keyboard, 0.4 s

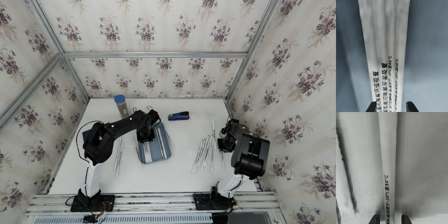R 351 847 404, 1 100 0, 99 -1 -12, 20. L -122 823 448, -1 100 -1, 97 1 23, 27. Camera 861, 1 76 65, 100 -1 0

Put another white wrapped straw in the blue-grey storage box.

R> a1 x14 L> a56 r25 s24 e4 x6
